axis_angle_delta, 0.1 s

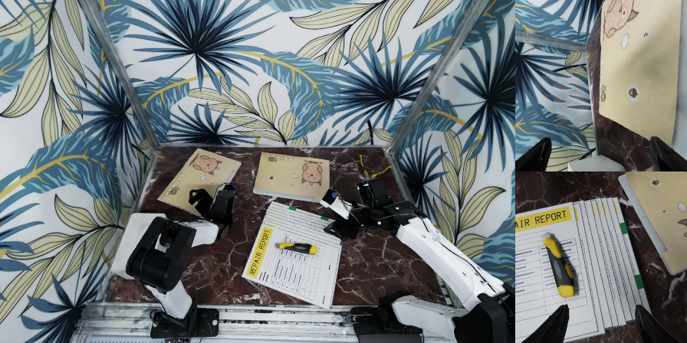R 257 -158 166, 31 50 -81, 84 -54 0, 65. L 390 295 98, 72 58 -37, -14 -40 -90, 92. Camera -105 79 896, 62 0 -79, -1 -100 -1

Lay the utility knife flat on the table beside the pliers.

right position: -3.3 4.9 -2.2; rotation: -0.47 0.12 0.87 22.4; gripper: 6.5
left position: -0.5 -0.1 -2.3; rotation: 0.74 0.63 0.23 13.4
